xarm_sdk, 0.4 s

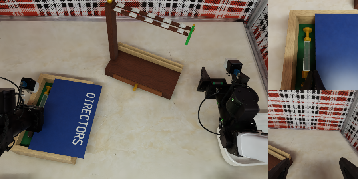R 383 -298 151, 99 -4 -16, -4 -100 5, 87. L 280 278 82, 61 -13 -78, -19 -98 1, 0. Camera -6 0 755, 47 -4 -88, -2 -100 3
right.set_servo_cartesian([383.0, -298.3, 150.7, 162.3, -80.3, 15.4])
right.set_gripper_position(850)
left.set_servo_cartesian([279.5, 278.1, 81.7, 179.2, -38.3, -10.6])
left.set_gripper_position(0)

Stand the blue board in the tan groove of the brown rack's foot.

left.set_servo_cartesian([284.1, 281.6, 110.7, 179.8, -39.0, -10.5])
